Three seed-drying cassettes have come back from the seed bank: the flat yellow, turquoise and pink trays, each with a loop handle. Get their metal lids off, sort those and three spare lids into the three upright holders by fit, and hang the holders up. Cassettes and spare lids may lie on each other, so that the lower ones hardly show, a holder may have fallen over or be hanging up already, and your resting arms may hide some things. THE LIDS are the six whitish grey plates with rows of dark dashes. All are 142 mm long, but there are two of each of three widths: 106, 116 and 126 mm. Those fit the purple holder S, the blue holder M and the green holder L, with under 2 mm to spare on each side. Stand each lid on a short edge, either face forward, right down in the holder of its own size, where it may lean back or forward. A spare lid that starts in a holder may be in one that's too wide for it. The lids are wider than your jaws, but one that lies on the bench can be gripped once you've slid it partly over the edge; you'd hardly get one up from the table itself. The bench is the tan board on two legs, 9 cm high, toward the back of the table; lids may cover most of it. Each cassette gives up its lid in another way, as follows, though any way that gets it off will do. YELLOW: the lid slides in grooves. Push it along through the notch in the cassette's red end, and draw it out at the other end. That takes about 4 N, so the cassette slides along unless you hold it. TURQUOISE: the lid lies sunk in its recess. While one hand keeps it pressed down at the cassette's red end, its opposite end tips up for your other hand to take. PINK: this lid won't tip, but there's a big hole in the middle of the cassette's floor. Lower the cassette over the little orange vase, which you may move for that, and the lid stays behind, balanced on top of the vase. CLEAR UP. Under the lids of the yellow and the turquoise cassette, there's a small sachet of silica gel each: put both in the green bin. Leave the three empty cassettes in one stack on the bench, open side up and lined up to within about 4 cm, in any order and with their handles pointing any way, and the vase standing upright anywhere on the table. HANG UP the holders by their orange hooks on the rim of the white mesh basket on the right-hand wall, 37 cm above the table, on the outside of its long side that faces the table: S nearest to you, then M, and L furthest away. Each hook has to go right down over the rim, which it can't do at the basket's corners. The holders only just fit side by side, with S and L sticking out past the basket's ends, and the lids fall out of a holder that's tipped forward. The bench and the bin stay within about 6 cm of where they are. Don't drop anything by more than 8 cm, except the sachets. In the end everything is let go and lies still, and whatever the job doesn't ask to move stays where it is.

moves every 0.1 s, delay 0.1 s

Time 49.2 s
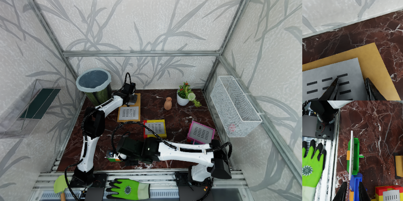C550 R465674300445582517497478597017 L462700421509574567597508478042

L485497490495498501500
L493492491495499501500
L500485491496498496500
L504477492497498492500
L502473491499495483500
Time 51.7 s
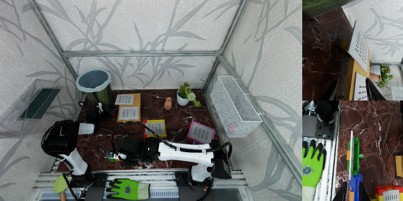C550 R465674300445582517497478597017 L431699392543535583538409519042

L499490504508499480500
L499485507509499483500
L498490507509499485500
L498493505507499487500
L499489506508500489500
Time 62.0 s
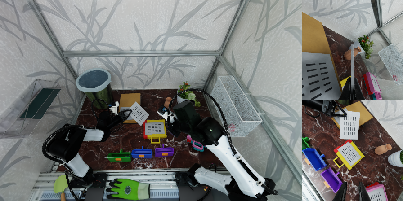C550 R522644332461574555562476575017 L467682376572512568548421463004

L533456469529518505496
L532459468528518505496
L532462467527517505496
L531464467527517505496
L531466467526517504496
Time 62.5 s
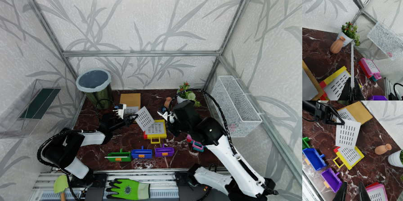C550 R522644332461574556562476575017 L479677363585508552546439435004

L530468467526517504496
L529468467526517504496
L530467467526517503496
L530466468526517502496
L530465469526518502496
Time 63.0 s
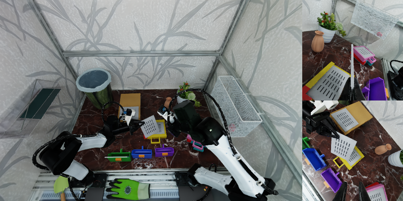C550 R522644332461574556562476575017 L490677349594512533535461415004

L531463471527518501496
L531460471527518500496
L531461471527517499496
L531464471526517499496
L529466472526517498496
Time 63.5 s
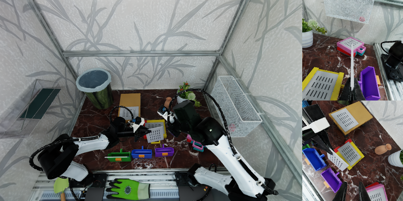C550 R522644332461574556562476575017 L501677335597519513516485402004

L527467475524517497496
L521467483520513496496
L518469486516511495496
L516471488514510495496
L516471488512510495496
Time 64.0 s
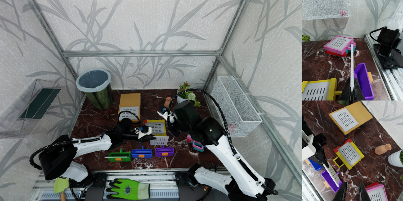C550 R522644332461574556562476575017 L508678325597526499498504400004

L516469491511509494496
L515468494509507493496
L514470496507506492496
L513471496506506493496
L514471496506506493496
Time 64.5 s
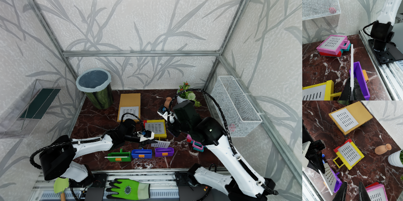C550 R522644332461574556562476575017 L509679320595531493489511401004

L515471496505506493496
L514471498505505492496
L513471500504504492496
L512471503503502491496
L513469503503502491496
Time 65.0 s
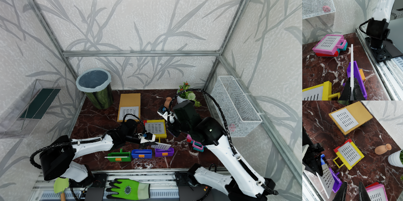C550 R522644332461574556562476575017 L510680318594533490484513402004

L513469504503502490496
L513469504503502490496
L511472504502501491496
L508479503502501493496
L505487501501500495496
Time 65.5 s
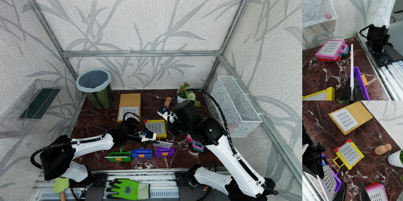C550 R522644332461574556562476575017 L512674319595529489484516403004

L502494501
L501498501
hold
L499502501
L499502500
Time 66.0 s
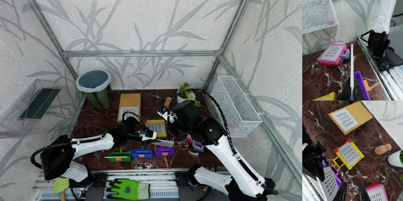C550 R522644332461574556562476575017 L514671319596525489484517403004

L499502500
L499502500
L499502500
L499502500
L499502500
L499502500
L500505501
L500507501
L501514500
L502520499
L503525500499498501496
L504524501499496501496
L506516503499494500496
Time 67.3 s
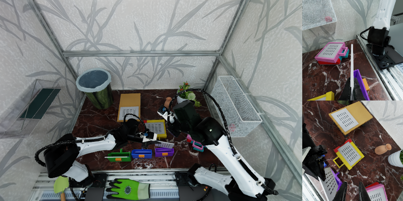C550 R522644332461574556562476575017 L514677318596526488484516403004

L508510504500492499496
L508506505500489499496
L506507505500486500496
L503507504500483500496
L502507503500482500496
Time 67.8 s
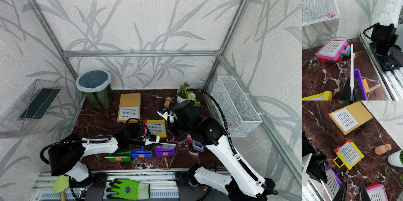C550 R522644332461574556562476575017 L517681318596526496492516402004

L500505500500484499496
L499501498501487497496
L497503499503491496496
L496505500505494496496
L496502504504496497496
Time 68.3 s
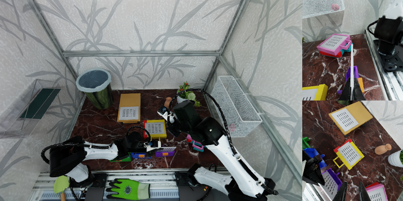C550 R522644332461574556562476575017 L518686314596528507503516401004

L498506503504497498496
L498510502504497499496
L498513501504498499496
L498512500505498499496
L499508501505498499496
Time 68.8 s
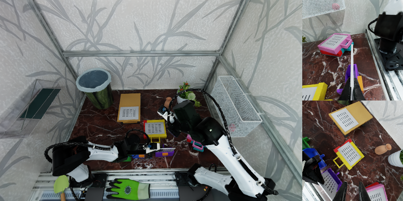C550 R522644332461574556562476575017 L517689313596527509505517402004

L499507500504499499496
L499507500504499499496
L498508499503499499496
L498506499503499499496
L498503500503499499496
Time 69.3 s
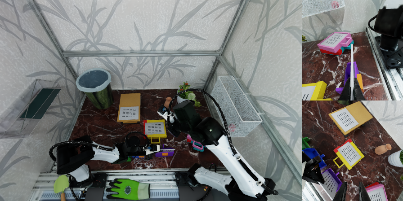C550 R522644332461574556562476575017 L517692313596526511506519402004

L499501501
L499502501
L498502501
L498502501
L499502501
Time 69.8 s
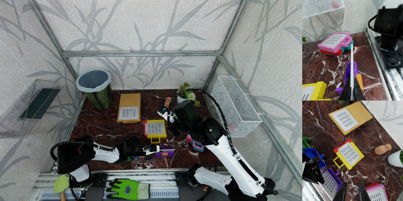C550 R522644332461574556562476575017 L517692313596525511506520402004

hold
hold
hold
hold
hold
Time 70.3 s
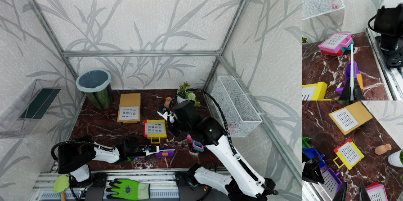C550 R522644332461574556562476575017 L517692312596525511506522403004

hold
hold
L499501500500500501514
L499501500500500501514
L499501500499500501511
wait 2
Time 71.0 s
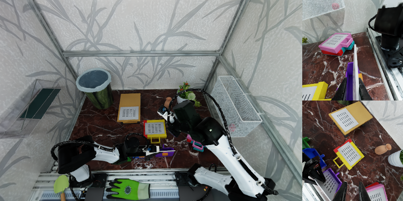C550 R522644332461574556562476575017 L517692313596525512506522403017

hold
L494498498
L489495497499501501500
L478488500497498502500
L471479503496494501500
L468479514493488503500
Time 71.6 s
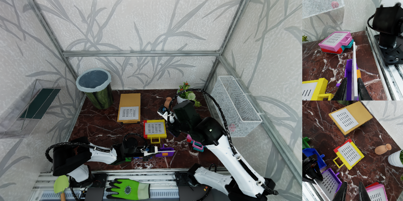C550 R522644332461574556562476575017 L513690312596526512507522403017

L468486522489484507500
L473500532486480511500
L476509537484478513500
L482511542484478513500
L484505546486477511500
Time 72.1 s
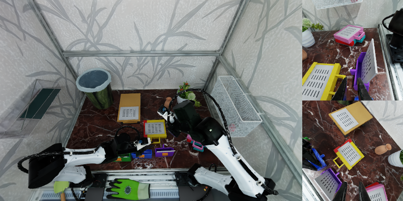C550 R522644332461574556562476575017 L502685320590535528525513404017

L484501547487477510525
L484502547487477510525
L482506546486477511512
L481509546485477511500
L479509545485476511500
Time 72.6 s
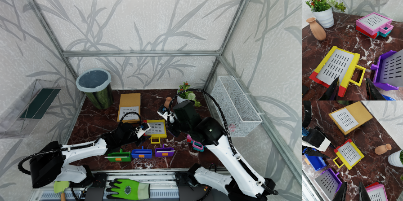C550 R522644332461574556562476575017 L496686338574550545549504413041

L478508545486476511500
L477508544486476511500
L476508543487476511500
L474508542487476511500
L473509541487475511500
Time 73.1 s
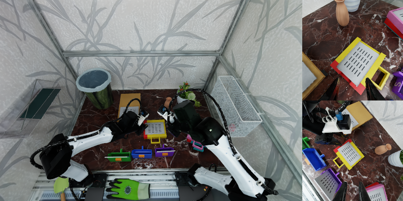C550 R522644332461574556562476575017 L491687354555564554570500428041

L472508540487475510500
L471509539487475511500
L470509536487475510500
L472509530488477510500
L475509522489480509500
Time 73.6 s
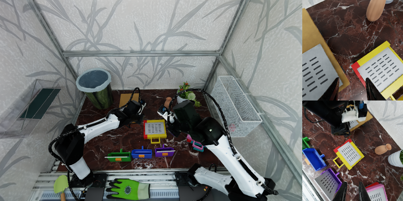C550 R522644332461574556562476575017 L483689372530577557588501453041

L477509516490483508500
L480509513491485508500
L481508511492487507500
L483507510493488506500
L484506508494489506500
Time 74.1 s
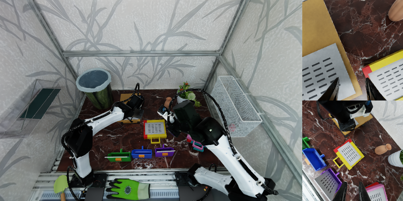C550 R522644332461574556562476575017 L478692379515583553594503467041

L486504505495491505500
L488504505495492505500
L488505505495492505500
L488506507495492506500
L488507506495492506500
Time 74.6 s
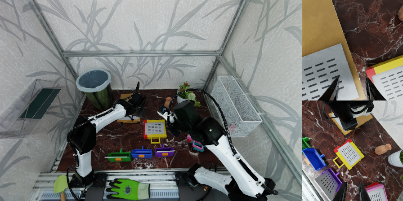C550 R522644332461574556562476575017 L477693382509586550596505474041

L488505503496494505500
L489503501497495504500
L489502500497496503500
L490501501498496503500
L491500502498496503500
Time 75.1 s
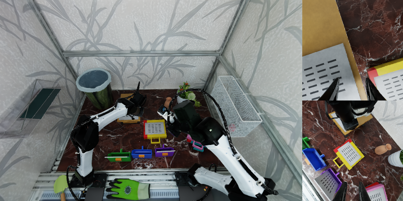C550 R522644332461574556562476575017 L476694382506587548597506476041

L493500502499497502500
L495502500
L497502499
L499502499
L499502499
